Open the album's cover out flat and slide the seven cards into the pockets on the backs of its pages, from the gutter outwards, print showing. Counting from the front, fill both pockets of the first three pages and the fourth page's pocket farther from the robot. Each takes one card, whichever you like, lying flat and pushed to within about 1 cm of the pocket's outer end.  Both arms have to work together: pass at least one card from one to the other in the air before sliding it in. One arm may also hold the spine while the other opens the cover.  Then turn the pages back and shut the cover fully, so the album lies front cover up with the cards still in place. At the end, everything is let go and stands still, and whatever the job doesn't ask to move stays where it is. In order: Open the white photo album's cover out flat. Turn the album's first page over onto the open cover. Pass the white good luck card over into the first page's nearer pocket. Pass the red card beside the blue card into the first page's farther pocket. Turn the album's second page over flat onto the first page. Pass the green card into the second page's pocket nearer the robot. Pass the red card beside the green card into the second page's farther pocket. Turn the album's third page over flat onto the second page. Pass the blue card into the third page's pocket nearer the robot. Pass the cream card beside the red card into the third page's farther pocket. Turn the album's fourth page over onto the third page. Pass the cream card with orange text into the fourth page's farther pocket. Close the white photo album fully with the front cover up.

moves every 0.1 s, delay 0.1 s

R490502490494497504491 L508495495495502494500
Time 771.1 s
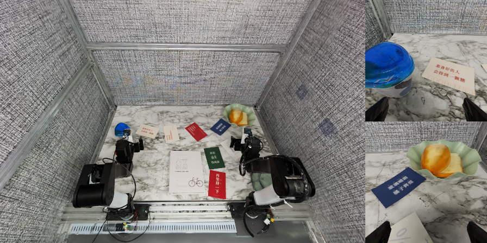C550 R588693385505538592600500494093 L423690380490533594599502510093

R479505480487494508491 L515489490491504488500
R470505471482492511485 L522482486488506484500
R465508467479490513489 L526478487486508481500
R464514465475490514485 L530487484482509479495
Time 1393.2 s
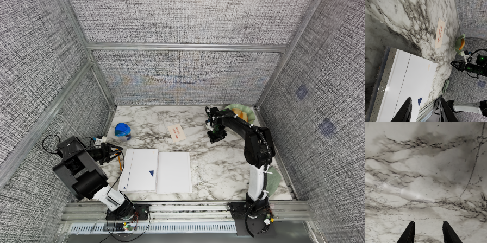C550 R549700380500600502593499537034 L417677350571553546545415528034

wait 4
L500507495498505506490
L499513490496510513490
L497519485494514519485
L495522482493517523491
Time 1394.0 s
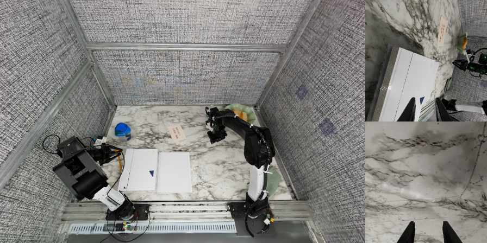C550 R549700379500600501593499537034 L417679349570557544549418528023

L492523481493518525488
L489523481492519525493
L486522481492519526489
L483521481492519526493
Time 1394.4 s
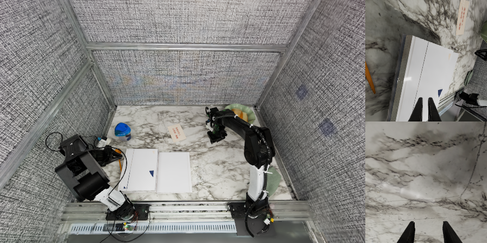C550 R549700379500600501593499537034 L417684344563572529568431524004

L480518481492519526500
L477516481492519526500
L475514482492520526500
L473512483492520526500
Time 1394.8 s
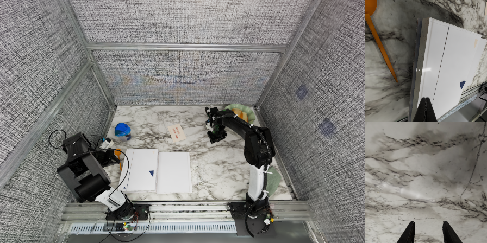C550 R549700379500600501593499537034 L414688338551585514584448515000

L477515488494515520500
L480519494497510515500
L485523497498506510500
L489526498498504507500
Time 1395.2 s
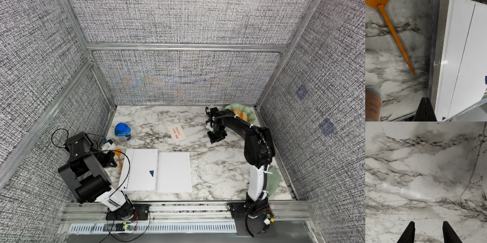C550 R549700379500600501593499537034 L410692335539592504592461507000

L491525500499503506500
L492526502499503505500
L493520502499503504500
L495519502498503504500
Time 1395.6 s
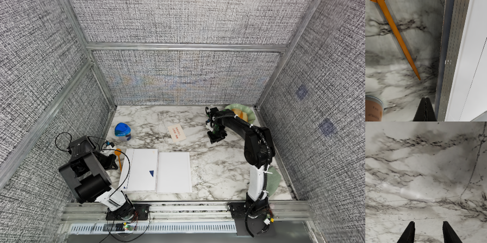C550 R549700379500600501593499537034 L409698334537593504593463506000

L497518502498503504500
L497517501498502503500
L498516500497501503500
L498515501497501503500
